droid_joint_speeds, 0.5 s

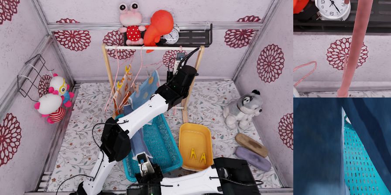R joints 91 109 70 -41 65 66, 139 58 131, 91 10 -40, 20 -96 21, 5. L joints -49 130 130 -16 -44 -13, 488 -89 354, 98 -7 -17, -7 -100 3, 4. Camera -130 61 886, 64 -1 -77, -2 -100 -1

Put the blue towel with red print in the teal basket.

[0.00, 0.00, 0.00, 0.00, 0.00, 0.00, 1.00, 0.00, 0.00, -0.01, 0.00, 0.00, 0.00, 1.00]
